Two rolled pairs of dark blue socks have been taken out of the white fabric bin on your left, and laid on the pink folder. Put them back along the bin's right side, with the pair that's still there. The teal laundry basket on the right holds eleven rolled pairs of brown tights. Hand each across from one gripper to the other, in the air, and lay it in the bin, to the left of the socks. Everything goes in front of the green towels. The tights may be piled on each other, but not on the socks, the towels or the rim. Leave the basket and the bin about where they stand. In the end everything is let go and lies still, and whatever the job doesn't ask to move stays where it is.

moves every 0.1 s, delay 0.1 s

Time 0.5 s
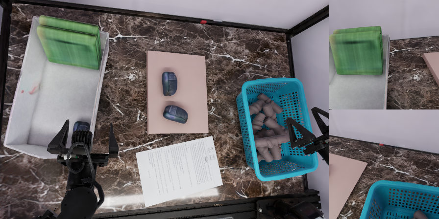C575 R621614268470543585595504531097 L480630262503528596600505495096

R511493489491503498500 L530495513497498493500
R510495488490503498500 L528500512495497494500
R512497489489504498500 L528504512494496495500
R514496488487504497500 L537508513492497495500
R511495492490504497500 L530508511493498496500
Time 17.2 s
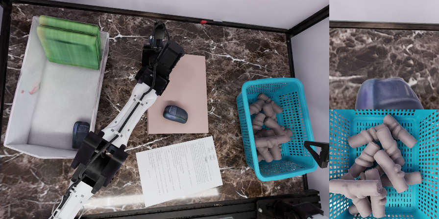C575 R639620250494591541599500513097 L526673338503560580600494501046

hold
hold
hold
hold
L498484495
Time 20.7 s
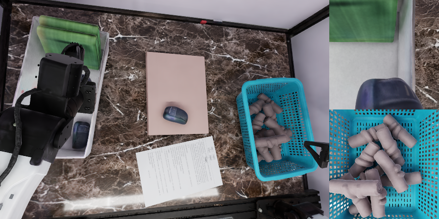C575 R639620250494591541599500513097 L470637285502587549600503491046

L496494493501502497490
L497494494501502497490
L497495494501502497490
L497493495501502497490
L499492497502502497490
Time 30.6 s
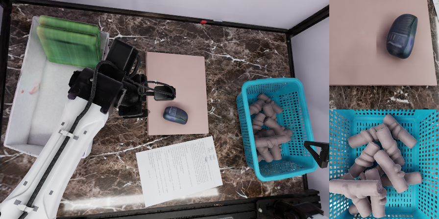C575 R639620250494591541599500513097 L518645279557582501500501400063

L528506490500516507500
L522505485499513507500
L517501485499511506500
L515499486500510505500
L512499488500508504500
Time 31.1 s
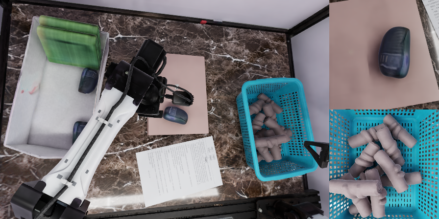C575 R639620250494591541599500513097 L529649278553584492485500401063

L509500489500507504500
L508499490499506504500
L508498491500506503500
L509498491500506503500
L507499489500506503500
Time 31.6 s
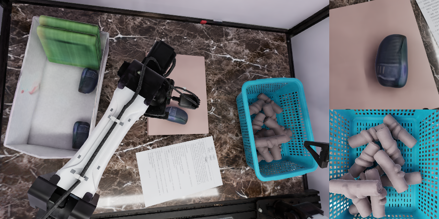C575 R639620250494591541599500513097 L532650277551585489481500402063

L506497491500505503500
L503497492500504503500
L501496493500503502500
L500496493500503502500
L500496493500503502500
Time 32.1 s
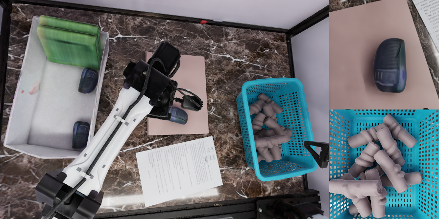C575 R639620250494591541599500513097 L534650276550586488479499402063

L500496493500503502500
L500497494500503502500
L500498495
L500500497
hold
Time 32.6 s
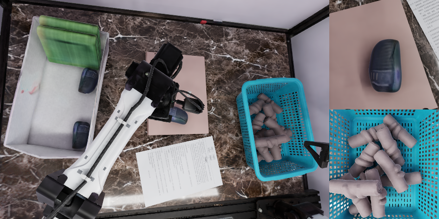C575 R639620250494591541599500513097 L534649274548587487476499403063

hold
hold
L500499502
L500499502
hold
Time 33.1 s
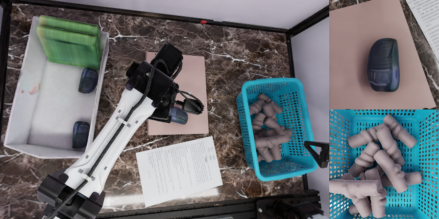C575 R639620250494591541599500513097 L534649274548587486475498403063

hold
hold
L506511499501499502523
L511522497501500505523
L517535495503500509515
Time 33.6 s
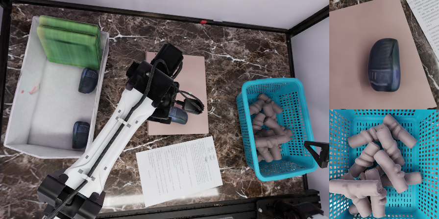C575 R639620250494591541599500513097 L534650274547587487475499403086

L521543493503500512500
L519544494503499513500
L511530499502497509500
L507522504503496505500
L506513507504496502500
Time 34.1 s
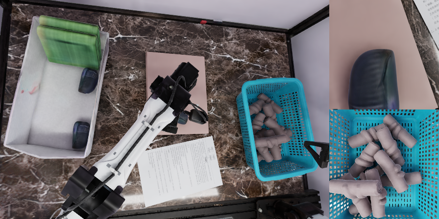C575 R639620250494591541599500513097 L540664269534593485471496404086

L508512506504496500500
L506515504502496501500
L506517500501497502500
L507515499
L507515499
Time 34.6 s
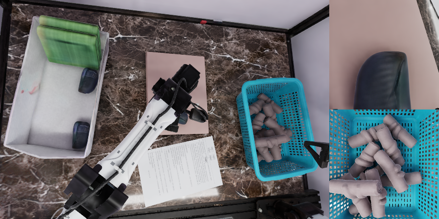C575 R639620250494591541599500513097 L542667271534594490473499404086

L506515499
L505516499
L503515499
L502512498
L502509498
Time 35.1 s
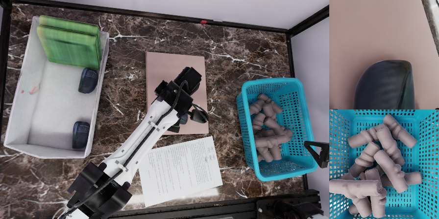C575 R639620250494591541599500513097 L543670271534594490474499404086

L502507499
L502506499
L502506499
L501506498
L500505498
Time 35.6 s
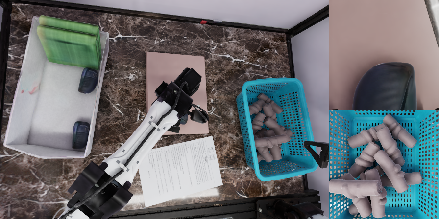C575 R639620250494591541599500513097 L544671271533594490475499403086

L500502500
hold
L501497502
L501497502
L501497502
L501497501
L501497501
L501497502
L501497501
L500498501
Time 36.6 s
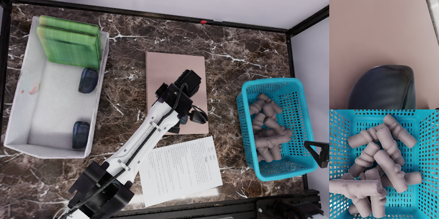C575 R639620250494591541599500513097 L544672271533594491475499403086

hold
hold
hold
L499500499500500501460
L499501499500500501460
L499500499500500501460
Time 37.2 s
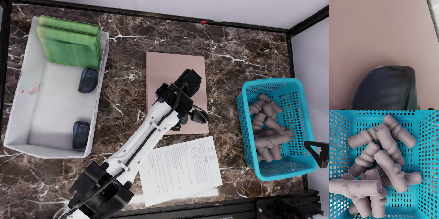C575 R639620250494591541599500513097 L544672271533594491475499403048

L499500499500500500460
L499500499500500500460
L499500499500500500460
L499500499500500500460
hold
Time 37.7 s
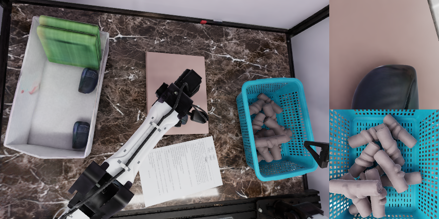C575 R639620250494591541599500513097 L544672271533594491475499403044

hold
hold
hold
hold
L491488500
L482477501499498501490
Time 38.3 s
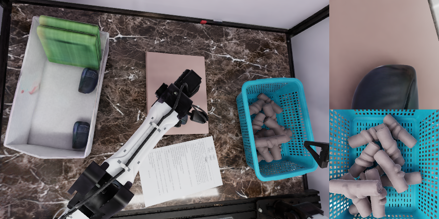C575 R639620250494591541599500513097 L544672271533594491475500403044

L465465502499495502490
L452454503500492503490
L446449506502489502490
L449447510504488501490
L456454508504489501490
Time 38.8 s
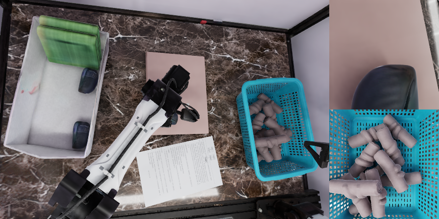C575 R639620250494591541599500513097 L529662271530595492484497401044

L458464506502489502490
L457471503500488503490
L455473503500488503490
L453470504500487503490
L453468504501487502490
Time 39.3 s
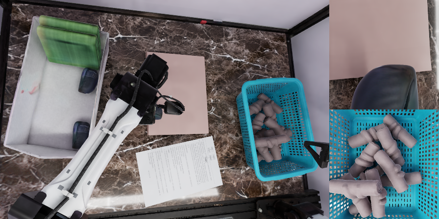C575 R639620250494591541599500513097 L513654273527596497497497400044

L454469504501487502490
L453472502501487503490
L452474502500486503490
L452476501500487504490
L451477501500487503490
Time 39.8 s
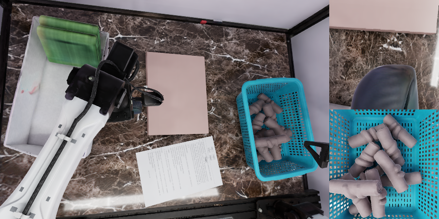C575 R639620250494591541599500513097 L496646275524597501514498401044

L451478501500487503490
L451479500500488503490
L451480500500488503490
L451482499500489503490
L454484499500491503490
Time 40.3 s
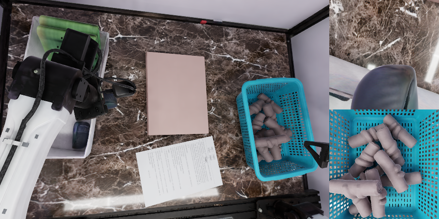C575 R639620250494591541599500513097 L478642276520598505530498404044

L466486498500494503490
L472486498500496502490
L477486498501498502490
L478484499501498501490
L478483500
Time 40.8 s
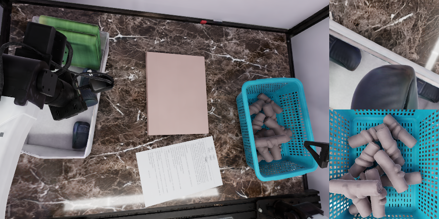C575 R639620250494591541599500513097 L467641276517598504537497407044

L481483501503499501490
L485482502504499501490
L487482503504500500490
L488482503504500500490
L487481503504500500490
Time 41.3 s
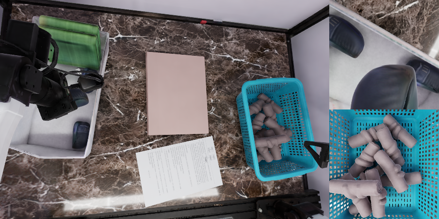C575 R639620250494591541599500513097 L462641276516599503540496408043

L488481503504500500490
L492482502504500500490
L494484502504500500490
L496485502503501500490
L496485502503501500490
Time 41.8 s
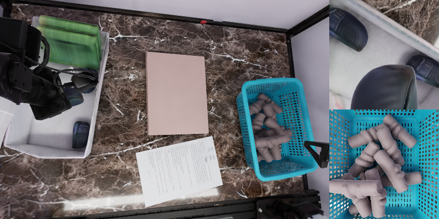C575 R639620250494591541599500513097 L460640276516599504541497409043

L497485502503501500490
L497485502504501500490
L497488502503500500490
L498492500
L499494500
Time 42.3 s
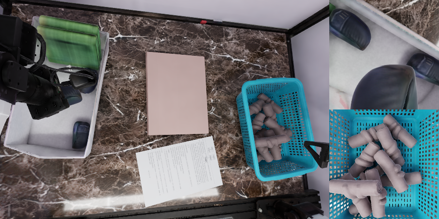C575 R639620250494591541599500513097 L459637277516599506541499409043

L500496500
hold
hold
hold
hold
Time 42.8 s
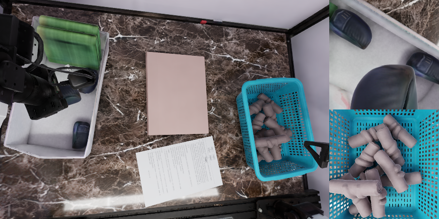C575 R639620250494591541599500513097 L459636276516598506541499409043

R497501500499493498479 L502508500500495498490
R495502500498486495479 L505515500500490496490
R493503500496479493486 L506521498499485494490
R492503500496475491500 L508525501499481492490
R492501499496473491500 L510524505499479491490
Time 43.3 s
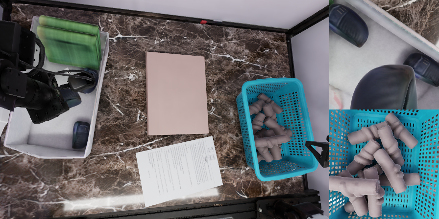C575 R639622250494593537597496525076 L459639274517598506548497412043

R491499498497471491500 L510523507500478490490
R490498497497470491500 L511521507500478489490
R490498497496470492500 L510520506501478488490
R490499497496470492500 L510518506501478488490
R491499497495470492500 L511518507501478488490
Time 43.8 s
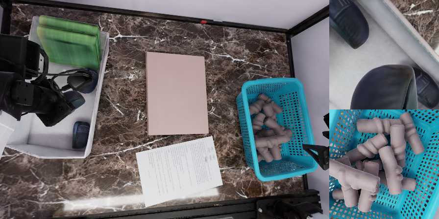C575 R637622251493595532584489552076 L461646274522597509567492426043

R491500496495469492500 L511518507501478489490
R491499496495469492500 L511518507501478488490
R490499495495469493500 L510518506500478488490
R490499495495469493500 L510518507500478488490
R490500495495469493500 L510518508501478488490
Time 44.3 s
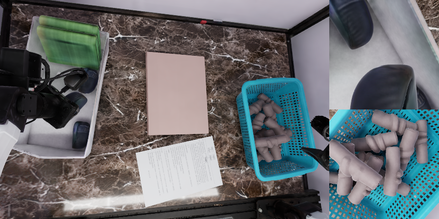C575 R635623251493597525562485577076 L462652273527595514581485444043

R491500494495469494500 L510519507501478488490
R491500494495469494500 L510519507501478488490
R491500494495469494500 L510518508501478488490
R490500494495469494500 L510518509501478488490
R490500494494469494500 L510519508501478488490
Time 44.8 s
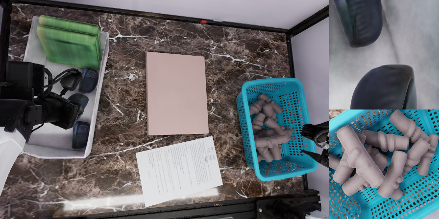C575 R633624251494598518533485593076 L464658273531593520591478465043

R491500494494469494500 L510521508501478488490
R492500494494469494500 L510522508502478488490
R493501493495474495500 L510522509502483490490
R495500493496479496500 L510520509503488492490
R496499493496484497500 L510516510503493494490
